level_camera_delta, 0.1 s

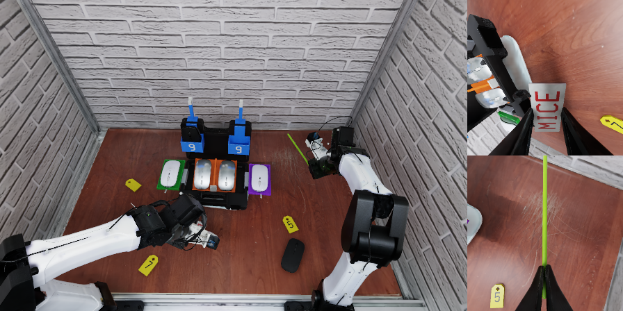R 297 751 559, -16 85 49, 93 -3 36, 5. L -125 765 343, 16 87 46, -37 49 -79, 43. Camera 881, 1 77 63, 100 -2 0

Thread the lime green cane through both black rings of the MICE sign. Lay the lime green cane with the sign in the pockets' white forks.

R481476461500491500495 L485483530520493495494
